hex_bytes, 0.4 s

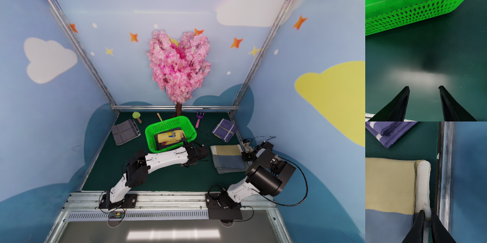R 472 774 328, 7 90 42, 99 -11 8, 10. L 38 733 275, -8 95 30, 98 3 18, 59. Camera 805, 1 76 65, 100 -1 0

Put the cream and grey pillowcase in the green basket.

87871D78281D7F77C2FFF8008008008008008005CE
